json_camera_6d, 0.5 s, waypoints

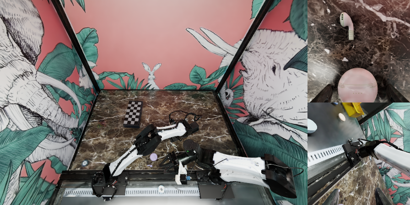R 53 346 652, -89 45 2, -42 -83 -35, 49. L 151 244 918, -17 33 93, 92 -30 27, 74. Camera 880, 1 -63 -77
{"right": {"position": [0.053, 0.346, 0.652], "rotation": [0.144, 0.322, -0.936, -0.423, -0.835, -0.353], "gripper": 0.049}, "left": {"position": [0.151, 0.244, 0.918], "rotation": [-0.366, -0.895, 0.256, 0.915, -0.296, 0.273], "gripper": 0.074}}

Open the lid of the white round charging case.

{"right": {"position": [0.053, 0.346, 0.652], "rotation": [0.145, 0.323, -0.935, -0.423, -0.834, -0.354], "gripper": 0.048}, "left": {"position": [0.148, 0.241, 0.919], "rotation": [-0.368, -0.895, 0.253, 0.915, -0.299, 0.272], "gripper": 0.014}}
